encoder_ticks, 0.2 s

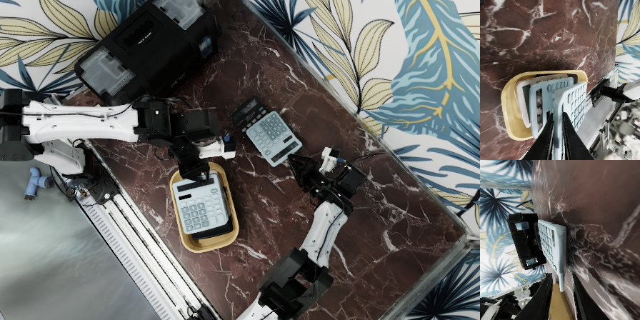R joints 11 144 109 -30 -61 28, 490 -54 41, 2 90 -44, -4 -43 -90, 28. L joints -32 92 71 -50 31 -19, 251 47 149, -6 -57 -82, -30 -77 56, 13. Camera 239 -108 923, 14 17 -97, 77 -64 0
2173,3688,3284,1706,1354,2366,28,1679,3093,2855,1475,2396,1836,13

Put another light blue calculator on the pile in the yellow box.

2190,3693,3281,1757,1378,2405,29,1678,3097,2812,1530,2385,1833,1
